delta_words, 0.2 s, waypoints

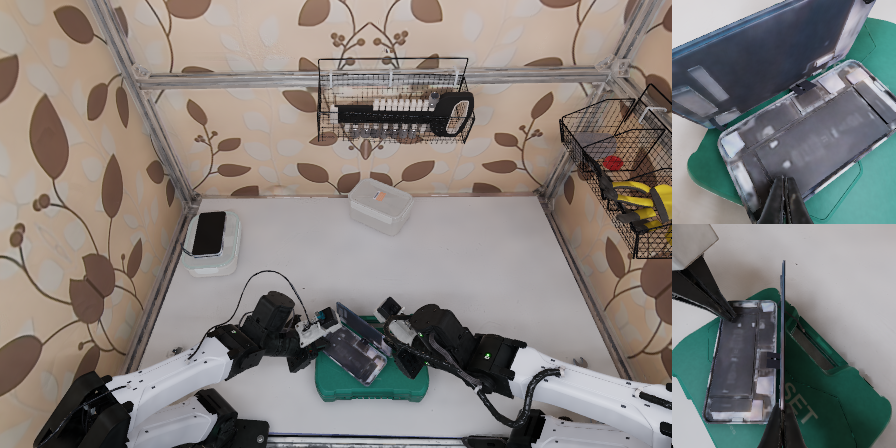R 84 765 343, -56 67 48, 65 1 76, 2. L -56 816 359, 69 68 24, 31 2 -95, 0. Camera 893, -3 75 66, 100 4 0

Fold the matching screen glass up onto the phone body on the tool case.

R down 3 tipaway 0 close 2 L left 3 down 6 near 3 tipnear 2 ccw 1 tipleft 1
